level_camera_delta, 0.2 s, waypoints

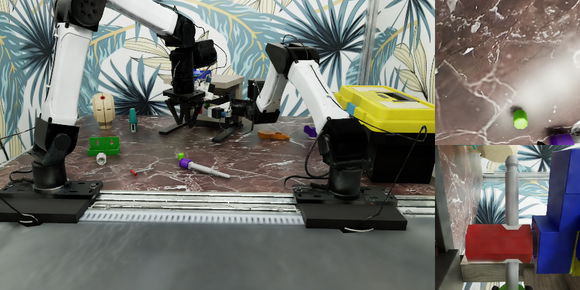R -31 260 1189, -93 -1 37, 1 -100 0, 17. L -88 254 937, 2 99 10, 78 5 -62, 40. Camera 354, 0 32 95, 100 0 0

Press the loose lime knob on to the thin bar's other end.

R501501503498501499483 L488514477478503517499
